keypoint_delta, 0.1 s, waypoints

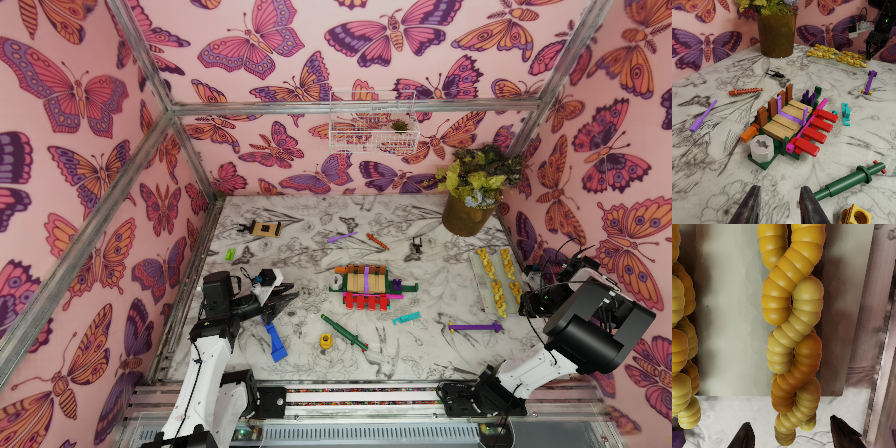R 564 845 343, -1 99 10, 100 1 1, 44. L -127 701 344, 83 27 48, 50 0 -86, 28. Camera 885, -1 78 63, 100 2 0

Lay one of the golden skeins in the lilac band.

R501508505498500502506500502 L500499501498502503502501496
